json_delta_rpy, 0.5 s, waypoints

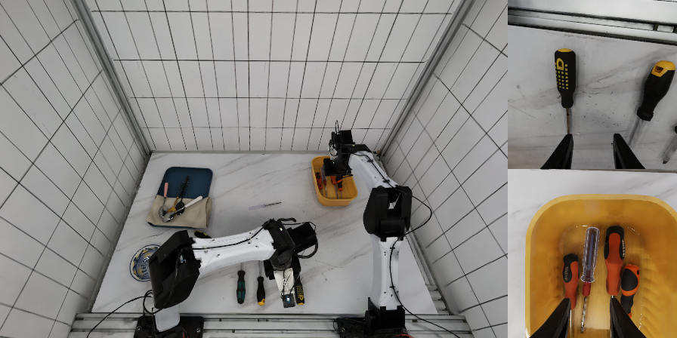R 561 -269 85, 42 3 -91, 4 -100 -1, 38. L 141 -39 92, -3 -15 -99, -13 98 -15, 39. Camera -115 53 891, 65 0 -76, 0 -100 0

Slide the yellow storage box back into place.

{"right": {"position": {"x": -35.6, "y": 20.7, "z": -15.8}, "rotation": {"roll": -0.9, "pitch": 1.9, "yaw": -0.6}, "grip": 0.40}, "left": {"position": {"x": 43.1, "y": 56.0, "z": 5.0}, "rotation": {"roll": -1.3, "pitch": -5.1, "yaw": 12.4}}}
